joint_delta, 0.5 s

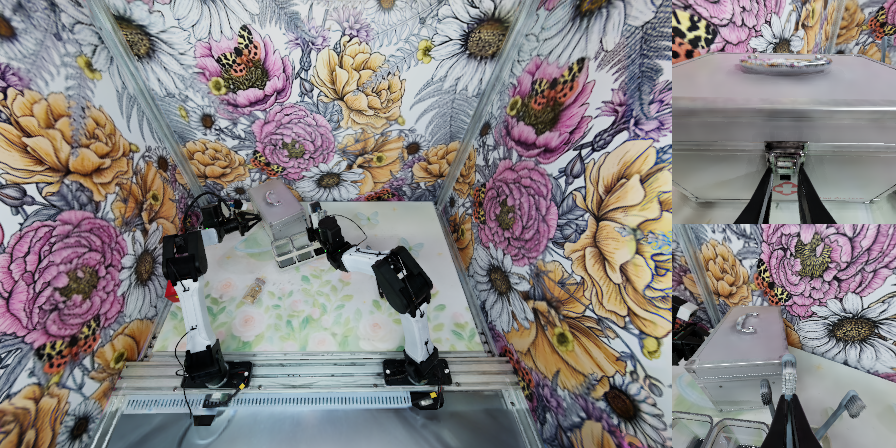R joints 38 115 71 33 11 1, 480 29 197, 88 44 -19, 45 -89 3, 5. L joints 13 139 93 15 67 28, 572 275 96, 53 -83 -20, -84 -54 1, 22. Camera -149 -51 902, 65 -1 -76, -1 -100 0

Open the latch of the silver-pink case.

R498541452581498504495 L497480535343462587478
